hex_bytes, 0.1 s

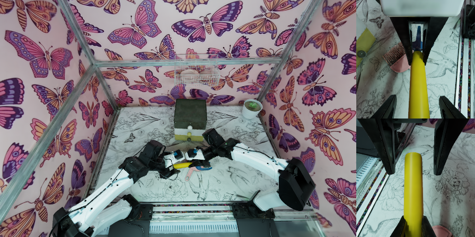R 49 733 293, -78 59 -21, -27 -1 96, 20. L -20 708 274, 71 68 20, 26 1 -97, 53. Camera 898, -1 78 63, 100 2 0

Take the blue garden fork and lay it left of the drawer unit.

800800800800800800FFF7FB8077FE7F57F37FEE28
